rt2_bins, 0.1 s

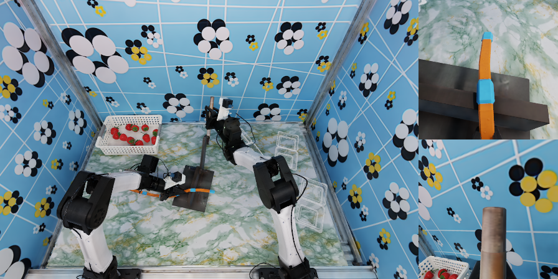R 601 -35 256, 87 48 12, 49 -79 -38, 16. L 310 72 58, -3 -86 -51, -100 2 2, 10. Camera -91 -39 909, 62 0 -78, 0 -100 -1

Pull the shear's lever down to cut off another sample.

0 107 134 136 115 119 135 250 128 128 128 128 128 128 242
